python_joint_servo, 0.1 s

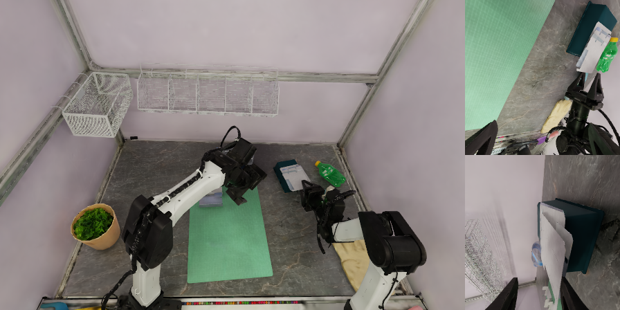R joints 7 111 38 57 -12 87, 466 -213 93, 91 32 -27, -25 -9 -96, 44. L joints -34 106 97 -50 15 -79, 360 7 197, 24 -50 -83, 58 -61 54, 92. Camera -95 85 881, 66 1 -75, 7 -100 6
right.servo_j([0.117, 1.935, 0.668, 0.992, -0.209, 1.520])
right.gripper.move(0.044)
left.servo_j([-0.598, 1.850, 1.693, -0.876, 0.270, -1.386])
left.gripper.move(0.092)

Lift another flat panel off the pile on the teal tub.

right.servo_j([0.116, 1.931, 0.664, 0.994, -0.212, 1.529])
right.gripper.move(0.000)
